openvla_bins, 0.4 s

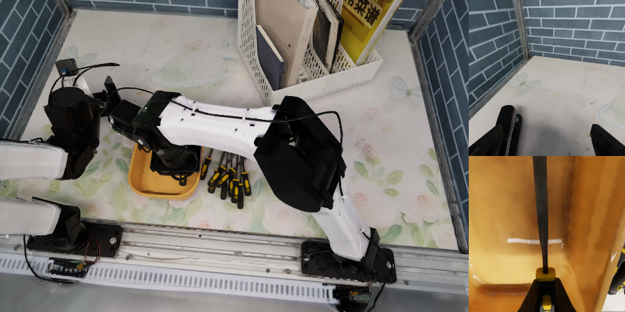R -120 32 710, 3 37 93, 100 2 -4, 14. L -352 -173 730, -24 -75 61, 97 -20 12, 92. Camera 710, 0 -43 -90

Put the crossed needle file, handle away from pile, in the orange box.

127 134 142 129 128 130 0 130 129 128 127 129 128 242
